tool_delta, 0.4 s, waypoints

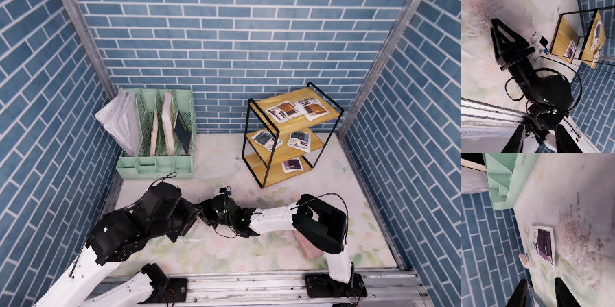R -112 813 394, -78 47 41, 42 88 -22, 28. L -86 609 284, 48 71 51, 49 -70 51, 29. Camera 898, 2 77 64, 100 -2 0

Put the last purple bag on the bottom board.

R469495523500487493502 L500500500500500500501
